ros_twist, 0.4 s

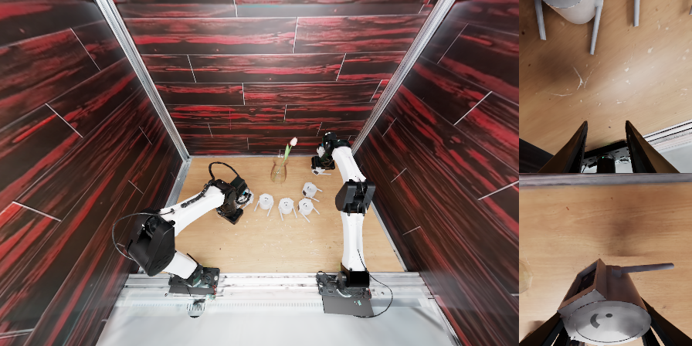R 550 -283 106, 29 2 -96, 1 -100 -1, 72. L 228 173 93, 0 1 -100, -50 -87 -1, 51. Camera -58 26 795, 63 4 -78, 5 -100 -1

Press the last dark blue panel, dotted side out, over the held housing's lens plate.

right_twist: {linear: {x: 0.015, y: 0.005, z: -0.010}, angular: {x: 0.01, y: 0.01, z: 0.02}}
right_gripper: {position: 0.031}
left_twist: {linear: {x: 0.000, y: 0.000, z: 0.000}, angular: {x: 0.00, y: 0.00, z: 0.00}}
left_gripper: {position: 0.051}
